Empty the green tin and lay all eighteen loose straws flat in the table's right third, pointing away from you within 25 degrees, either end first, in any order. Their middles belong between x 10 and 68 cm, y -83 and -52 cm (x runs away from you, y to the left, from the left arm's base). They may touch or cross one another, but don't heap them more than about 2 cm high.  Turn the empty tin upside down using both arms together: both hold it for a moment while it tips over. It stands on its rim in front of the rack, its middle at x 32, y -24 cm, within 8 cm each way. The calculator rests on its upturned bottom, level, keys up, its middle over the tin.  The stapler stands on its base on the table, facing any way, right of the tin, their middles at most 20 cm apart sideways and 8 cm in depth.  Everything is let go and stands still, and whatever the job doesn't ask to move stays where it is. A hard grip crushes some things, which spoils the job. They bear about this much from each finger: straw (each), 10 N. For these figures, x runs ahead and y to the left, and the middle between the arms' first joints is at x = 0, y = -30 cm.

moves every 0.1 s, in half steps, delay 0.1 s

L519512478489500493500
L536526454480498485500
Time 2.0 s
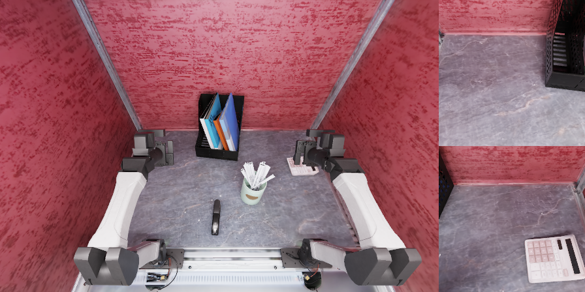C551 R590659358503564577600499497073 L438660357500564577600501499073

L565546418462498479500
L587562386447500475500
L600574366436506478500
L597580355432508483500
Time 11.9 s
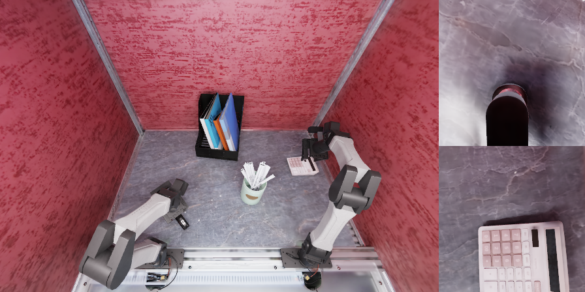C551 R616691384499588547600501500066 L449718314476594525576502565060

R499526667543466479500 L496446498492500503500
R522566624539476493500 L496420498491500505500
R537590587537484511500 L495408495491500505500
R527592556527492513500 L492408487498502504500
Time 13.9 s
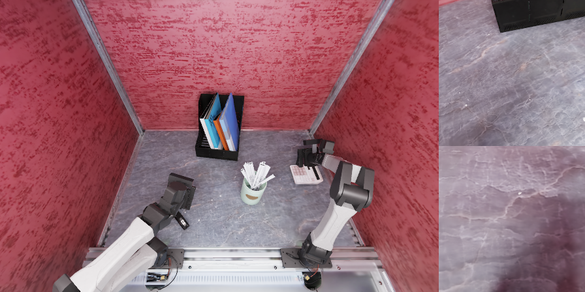C551 R620715385492575566599498514066 L460694331515562577592520466062

R508520378484512500500 L596500587546578518500
R518518377484524500500 L597488579553576515500
R526520376484536500500 L596482571555576515500
R530520377486548500500 L593478560556574517505
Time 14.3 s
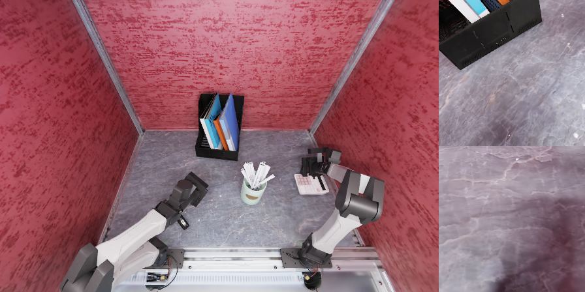C551 R622715369496577564600499507066 L473699341538552576572535440062

R532520377490558501500 L588474552556572517505
R524522372490564503500 L587470545558570520500
R519522369490568503500 L586470539558570521500
R509522370489568505500 L584474535558568521500
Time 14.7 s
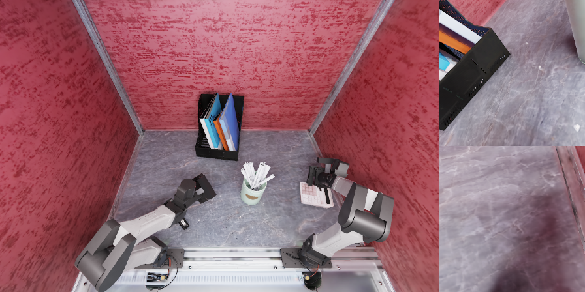C551 R627714353513577563598499481066 L485699348560540569545554429066

R501524369489570505500 L587476529558568521500
R490524374489568505500 L589476528560566518500
R484526375489566507500 L593470528563566514500
R483526397489554507500 L598468525565568510505
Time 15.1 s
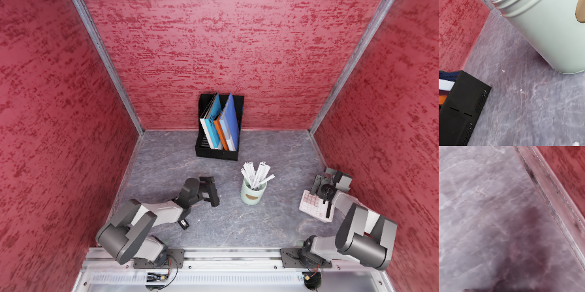C551 R627714338531576557588499453066 L497701351577535554515571432066

R484526417489542507500 L600472521565568508505
R489528442489528507500 L595480512562566506500
R488528454487518506500 L590490505558562503500
R501526474485512508500 L570492501548550502500
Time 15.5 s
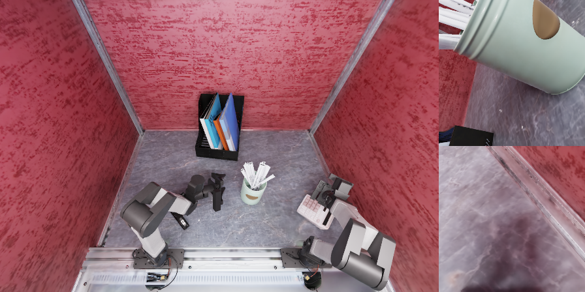C551 R626714332538576553581500442066 L509702353589528537495585447070

R516522488483510508500 L552492501538538501500
R528494506487510506500 L536488501528526500500
R534462520494508501500 L526490503522518499500
R515418524504498499500 L522498503516512500500
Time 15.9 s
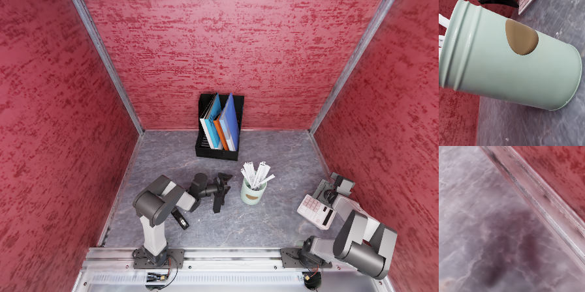C551 R629714333537579548579499439066 L516701353594523524487592462070

R495394520510490499500 L518502504512510500500
R456410515520470503500 L515504506510508501500
R425432519528452506500 L513500506508506501500
R399464519527438508500 L511500507506504501500
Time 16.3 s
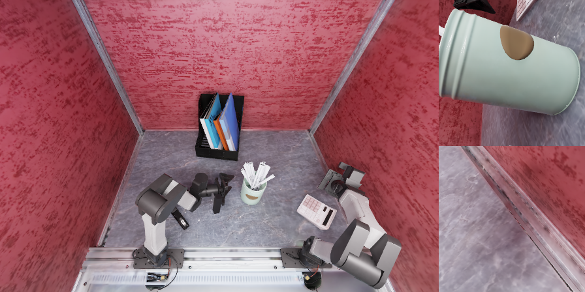C551 R629695340535571561585504447066 L517701352595522520486593466070

R387484520527430509500 L509502507
R373504514523422511500 L507502507
R371508514521418511500 L505502505
R374512510519416510500 L504504502
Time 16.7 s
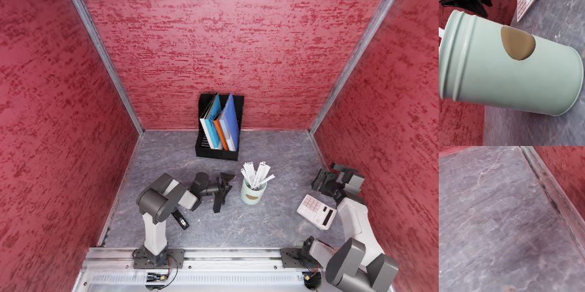C551 R616693342512565575596513474066 L518701353596521520486594468070

R374516504519416510500 L502504500
R376518494519416510500 L502504500
R375520486519416512500
R372522478520416517500
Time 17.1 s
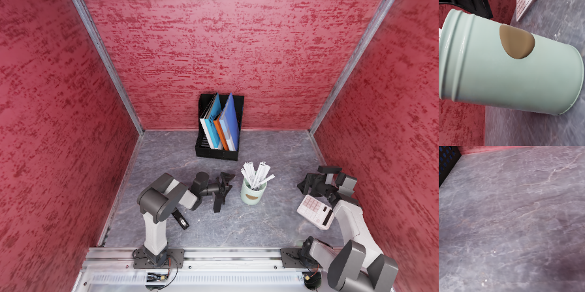C551 R599695343477558578597519514066 L518701353596521520485594469070

R369524469520416521500
R367522467522418521500
R367518469525420521500
R372514474532424518505
